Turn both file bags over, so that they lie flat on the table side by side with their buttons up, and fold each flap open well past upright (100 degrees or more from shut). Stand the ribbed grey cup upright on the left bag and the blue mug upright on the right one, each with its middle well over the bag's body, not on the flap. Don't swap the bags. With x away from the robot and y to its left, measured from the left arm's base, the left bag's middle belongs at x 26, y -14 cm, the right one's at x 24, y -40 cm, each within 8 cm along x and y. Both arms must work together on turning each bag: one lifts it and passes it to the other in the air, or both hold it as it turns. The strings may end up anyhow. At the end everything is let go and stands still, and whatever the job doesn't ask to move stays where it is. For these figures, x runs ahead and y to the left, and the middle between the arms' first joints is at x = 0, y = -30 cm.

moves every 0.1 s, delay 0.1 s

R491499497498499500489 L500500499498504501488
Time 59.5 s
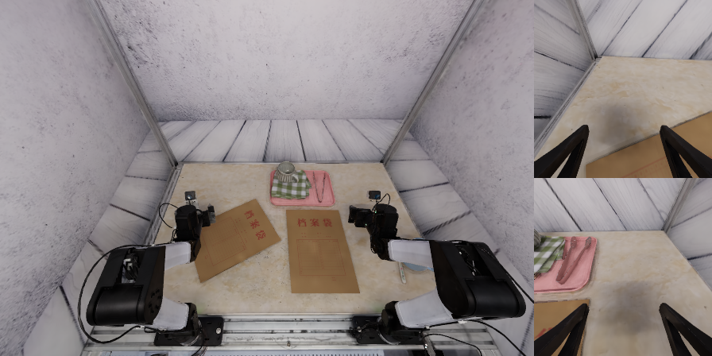C548 R597677371511547588599496489089 L428673370481542589598504519088

R482499493495499500489 L500499498496508502488
R461496485490497500484 L501498497491517504481
R446491479487497501489 L501494496488524506487
R436489474483498501484 L504490497486532507481
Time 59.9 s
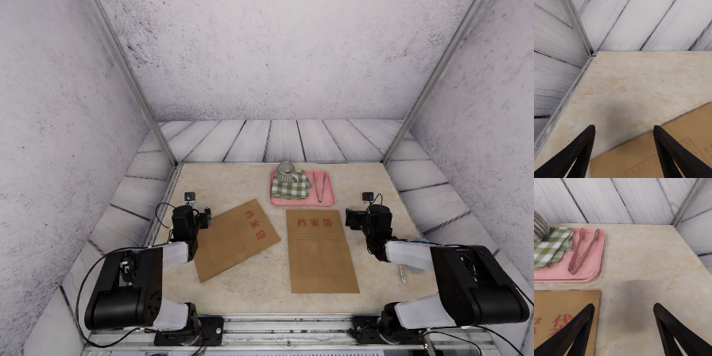C548 R585677367505554584600495497068 L426674368489549586599507509065

R436491471480500500489 L509492494483537508488
R438497466477502499483 L513499490480540508481
R441501462475503498488 L516503485478542508487
R442502460474503497484 L516506482477543507481
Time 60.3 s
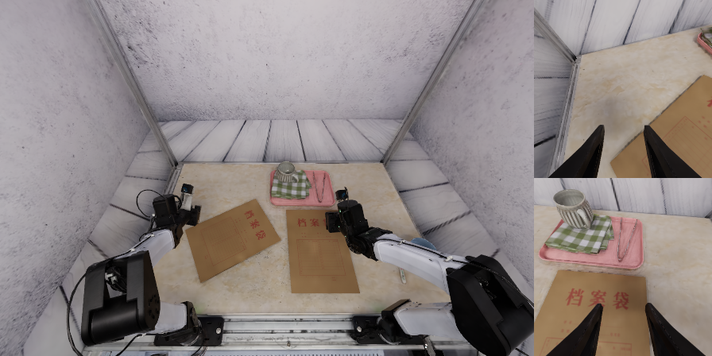C548 R558672359496567574600497508047 L424669369510561579596515476041

R443504460474503496489 L515511478475542507488
R444506459473503496484 L514513474474542506481
R444504459474503495489 L514511472474542505487
R443502460475502496484 L513509471475540505487
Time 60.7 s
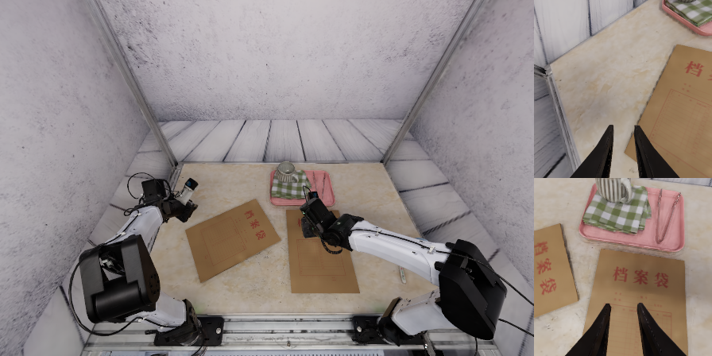C548 R534671349494583556599498514027 L424669369529577557578515440017

R441501459475501496489 L512507469475539504494
R443501459475500496489 L512506469479532502500
R445500460475500496494 L511505471482525501500
R461501465479500496500 L510505473486516499500
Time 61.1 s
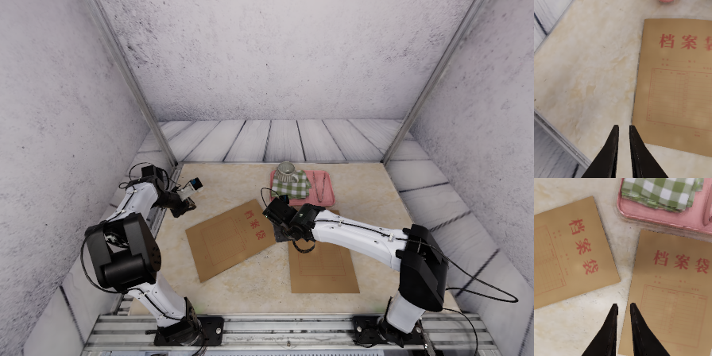C548 R513670341492592539598500518013 L425669367537586535557508419011

R476501470482501495500 L507504479490510499500
R496503478487502494500 L505503485493505498500
R503502486492502495500 L504502489494503498500
R508502490495502496500 L504502492495502498500
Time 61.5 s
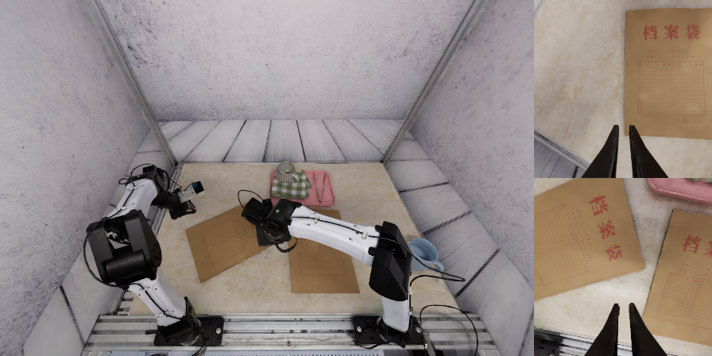C548 R502670334493596526598502519011 L426669363539588526550504413011

R506501493497501496500 L503502493495502498500
R504501495498501497500 L502501495497501499500
R504500496498501497500 L502501497
R502500497 L502500498
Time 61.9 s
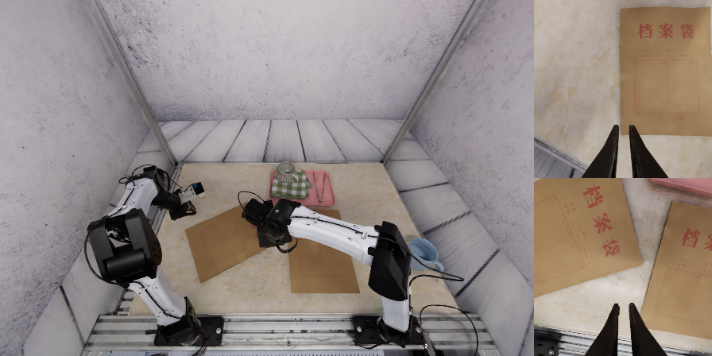C548 R504671332496597523598500518011 L426670362541589522548500412011

hold
hold
hold
hold
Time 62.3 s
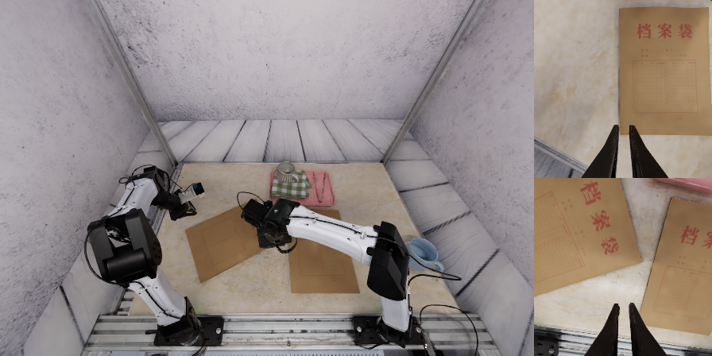C548 R504671332497597522598499517011 L426670361541589522548499412011

hold
hold
R500504501498500500500 L500504502500500503500
R501509500496500500500 L499508505500499505500
R502519499491500498500 L497519511499499512500
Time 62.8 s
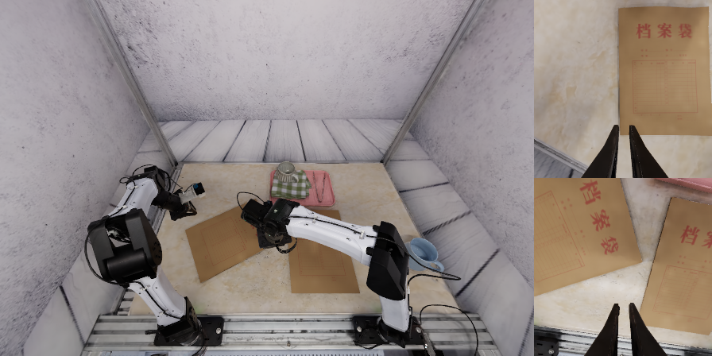C548 R503671332497598522598499517011 L427670362540589522548500412011

R503527498486500497500 L494528516499497518500
R505534498482500496489 L492537520499496523489
R507537497480499496489 L488543523499495526489
R507537495481498496500 L485544523500494525500
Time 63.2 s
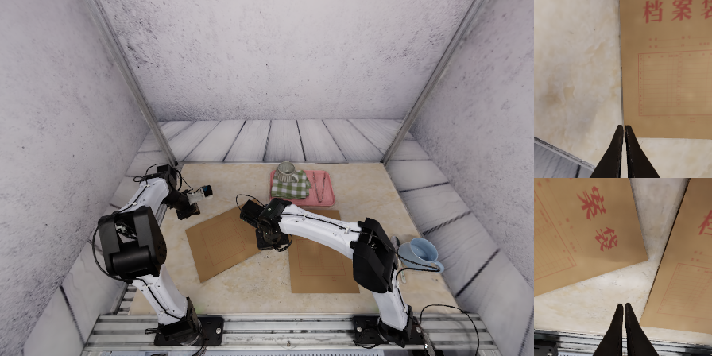C548 R503682332502600507599497516000 L429679365523596518545506411000

R505535494483498497500 L484543522501494524500
R504534494488498499500 L485540516502494518500
R503532496492498500500 L487538512502495513500
R502526498495498501500 L488530509503496508500
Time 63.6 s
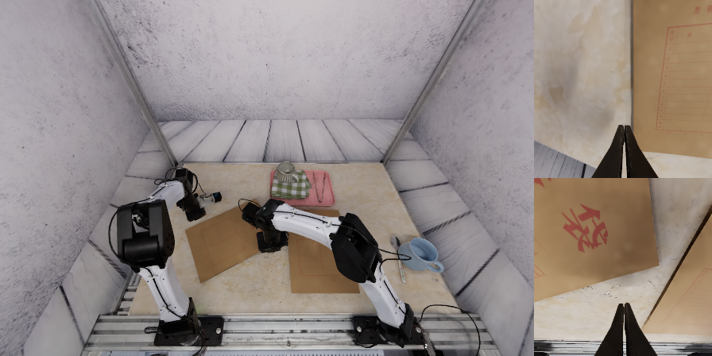C548 R504691331505600495599496516000 L427690368507598516545512412000

R502523499497498501500 L490523509503496505500
R503516500497498500500 L493513508503497503500
R504510500 L495507507503498502500
R502505504 L498505500502498501500
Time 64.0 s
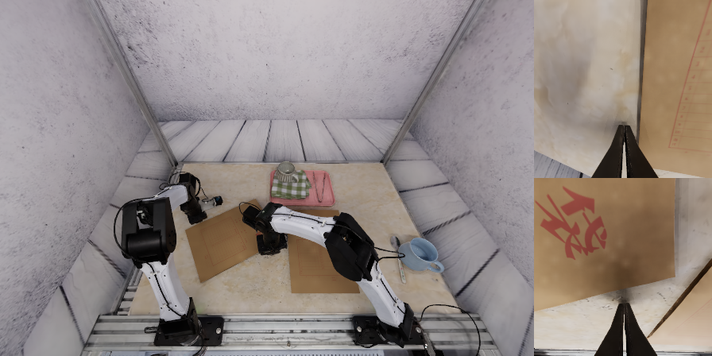C548 R504697330505600492599497517000 L426696369502598517546514412000

R500502508 L501504494
R500500516500498499500 L502502485501495501500
R502499519500498497500 L504500477500493501500
R510500522501498494500 L502499467499486501500
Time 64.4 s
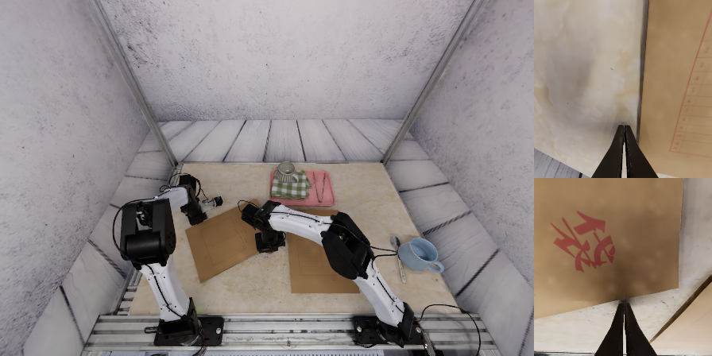C548 R501697334503600493599498517000 L426696368501598520547517414000

R518501523503498491500 L499499462499481501500
R522502525506498490500 L497499459500476501500
R522502528508497490500 L498499459500473501500
R519502530510497490500 L500499461501471501500
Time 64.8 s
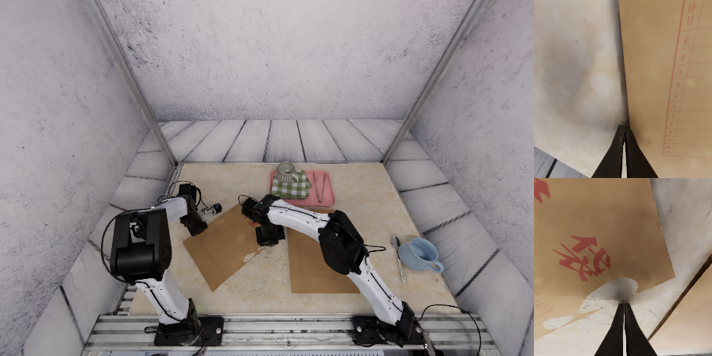C548 R504697341510599497598491516000 L427696354497598518563516424000

R518502532511497491500 L501499462501471501500
R516502534513497492500 L504498463502470501500
R514502535514496494500 L505498462502470501500
R510502537515496496500 L508498463502469501500
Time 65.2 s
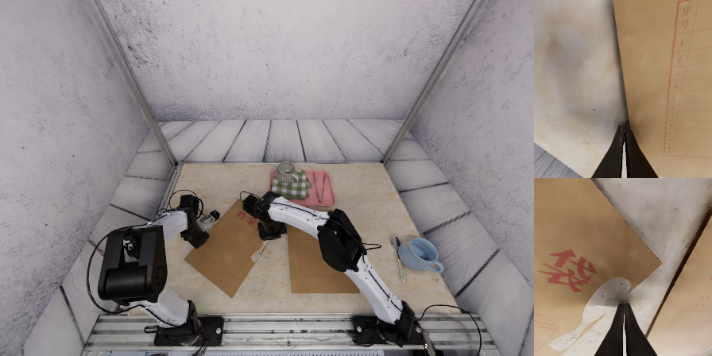C548 R507697348516599507597483516000 L430696343493598517578516439000

R507502538516496497500 L510498464502468501500
R505503538515497499500 L512498466501469501500
R504504536515497500500 L513498467501469501500
R504505530512497500500 L509498474501473501500
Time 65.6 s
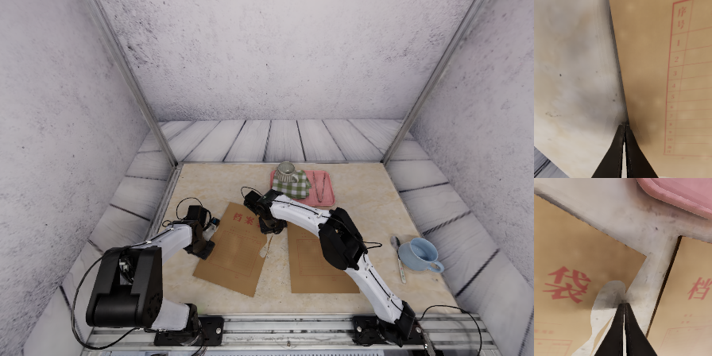C548 R508696359516596522597481516000 L436696330489598514592515463000

R504505525510497500500 L505498479502476502500
R504500518507497501500 L497496488501483502500
R508498513506498501500 L492494494501488502500
R515489508505499501514 L485487501501492500514
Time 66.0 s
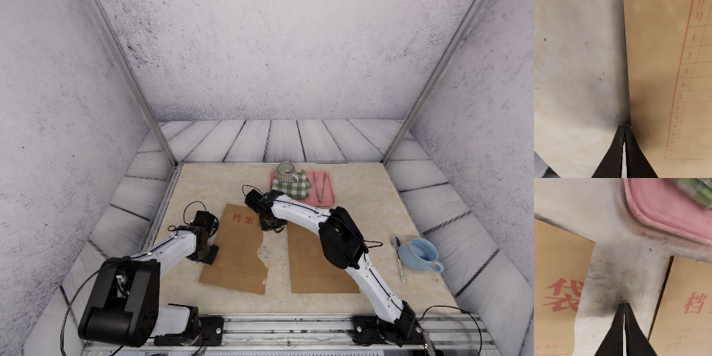C548 R508697362516595527596479517000 L439696326487598512596515479000

R521480505504499502507 L481481508502495497508
R523468495505499503507 L484478523502496487513
R520457487506498506500 L493478535502498478506
R514446480508497509509 L506484544501499468516
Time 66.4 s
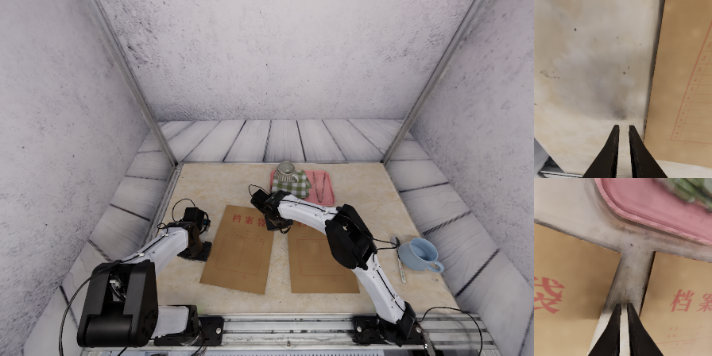C548 R515695361517595528596478516008 L433691328492599511599509486013

R509441479510496511507 L516491547500501460511
R506444476509496512509 L522493547500501455515
R505449472508495511506 L525491548501501452510
R505453470508496511509 L526487549502500451515
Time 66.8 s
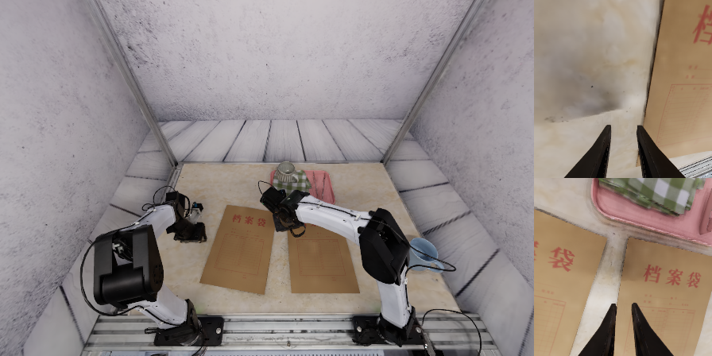C548 R520677352507593535598487517021 L434690346532594511594468491035

R507454469507496511507 L527484548502499450510
R508455470507497510507 L526482546501498451511
R508455471507498510500 L525481543501498452506
R508465476505499508500 L521481533501498460500
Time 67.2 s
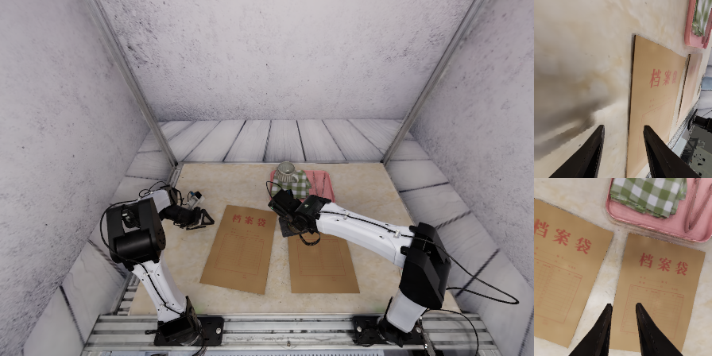C548 R522664343496591542598495521030 L438689363570571513572431492050

R508475480504499506500 L516482522500498467500
R507488489502500503500 L511483509500498478500
R506496493 L506486504500498486500
R505498496 L502490500500498491500
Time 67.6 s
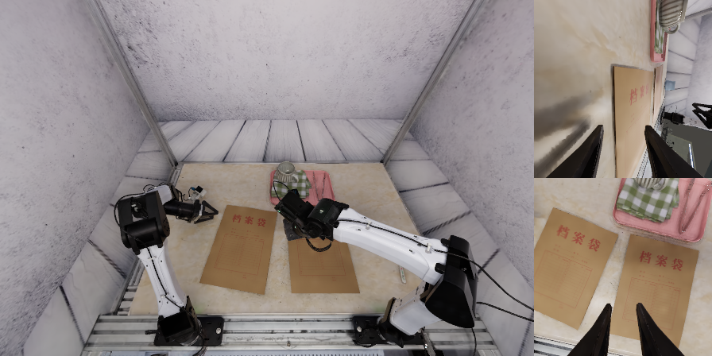C548 R523658339492589544598498522030 L442687369583554514555417491050

R505498497 L500493501500498494500
R505497497 L499495501500498495500
R504497497 L498496501500498496500
R503496498 L498497501500499497500
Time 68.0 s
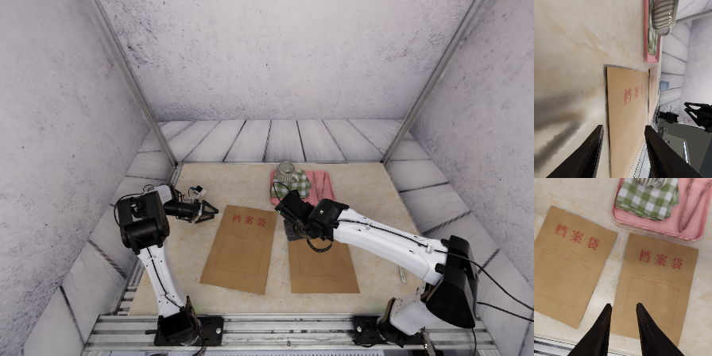C548 R524658338492590544598498522030 L443685369585550515551415492050

R501495499
R500497500
hold
hold
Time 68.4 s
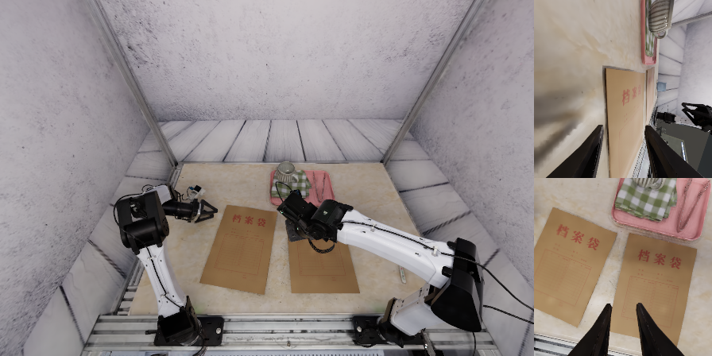C548 R524657338491589544598499521030 L442684369586548516549413492050

hold
hold
hold
hold
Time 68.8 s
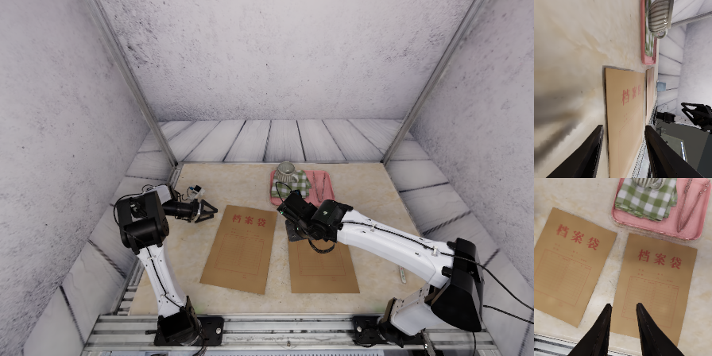C548 R524657338491589544598499521030 L442684369587548516549413492050

hold
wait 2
R497493498502500500500 L501504499
R493487495504499499500 L501508499
R485469488509498498500 L503515497
